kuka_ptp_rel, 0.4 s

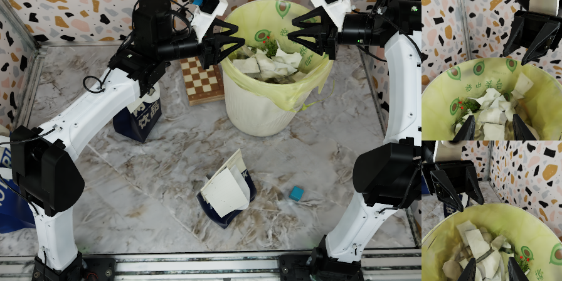R joints -9 114 126 -68 -66 -61, 454 -223 360, 37 87 -34, 93 -35 11, 34. L joints -31 121 110 1 42 4, 460 -98 338, 29 -95 -12, -95 -29 4, 38. Camera -21 -40 843, 42 0 -91, -2 -100 -1

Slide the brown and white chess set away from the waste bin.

R: PTP_REL {A1 2.29, A2 -14.50, A3 -12.98, A4 2.67, A5 9.97, A6 9.97}
L: PTP_REL {A1 1.87, A2 -11.86, A3 -15.70, A4 -1.23, A5 -4.58, A6 9.28}
L: GRIP(40.0)
